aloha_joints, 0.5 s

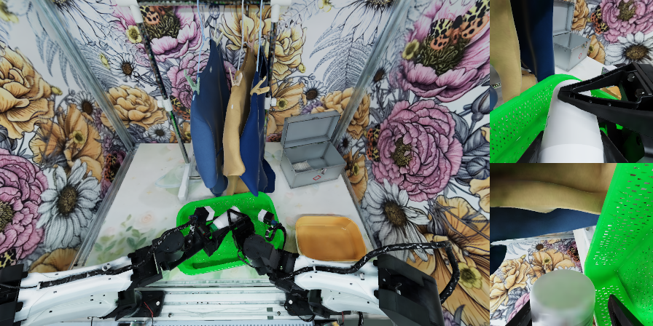R joints 68 68 22 30 34 99, 218 -26 176, 83 52 -21, -17 -12 -98, 67. L joints -62 63 22 27 -12 -13, 195 4 184, 63 -75 -22, -73 -66 17, 49. Camera -64 -64 795, 65 -1 -76, -1 -100 0
[-1.084, 1.093, 0.387, 0.471, -0.209, -0.224, 0.52, 1.180, 1.182, 0.392, 0.523, 0.592, 1.723, 0.72]

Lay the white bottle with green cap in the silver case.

[-1.083, 1.092, 0.391, 0.456, -0.219, -0.224, 0.77, 1.178, 1.188, 0.423, 0.505, 0.580, 1.711, 0.06]
